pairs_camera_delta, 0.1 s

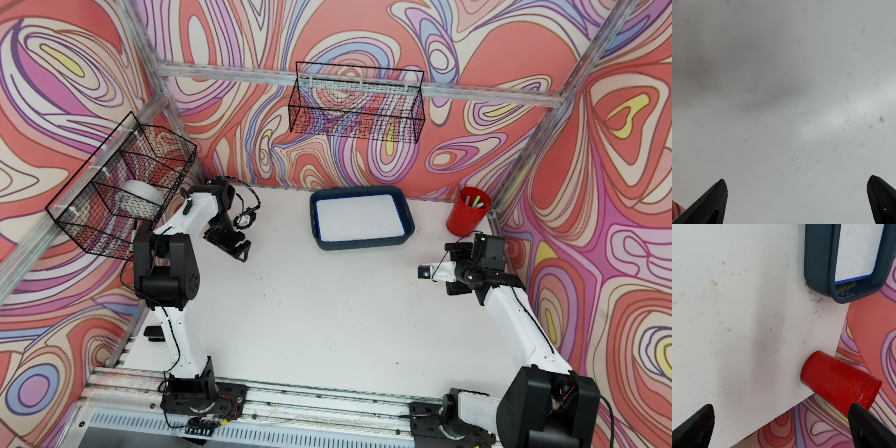R 315 113 854, -7 -5 100, -5 -100 -5, 90. L -320 86 942, -3 63 77, 84 44 -32, 90. Camera 881, 3 -63 -78

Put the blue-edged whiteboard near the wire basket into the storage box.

R: position x=-9 y=+28 z=+1 rotation rx=-4.7 ry=-2.7 rz=-1.1 grip=+1 | L: grip=+1
